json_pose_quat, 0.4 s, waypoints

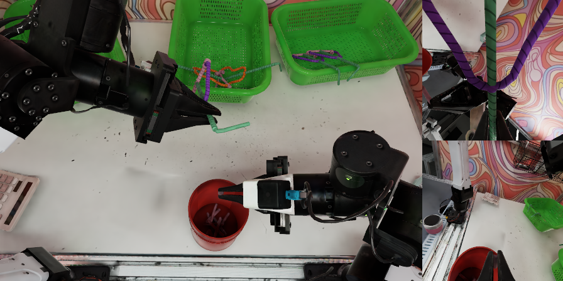R 115 -25 261, 10 95 -28, 95 -1 30, 5. L 200 5 345, -2 -89 -45, 57 -38 73, 7. Camera -16 15 690, 45 -3 -89, -1 -100 3
{"right": {"position": [0.115, -0.025, 0.261], "rotation": [0.324, -0.502, -0.623, -0.505], "gripper": 0.005}, "left": {"position": [0.200, 0.005, 0.345], "rotation": [0.498, 0.814, 0.249, -0.165], "gripper": 0.007}}

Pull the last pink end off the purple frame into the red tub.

{"right": {"position": [0.113, -0.028, 0.234], "rotation": [0.325, -0.539, -0.614, -0.476], "gripper": 0.002}, "left": {"position": [0.213, 0.007, 0.322], "rotation": [0.468, 0.821, 0.283, -0.161], "gripper": 0.004}}
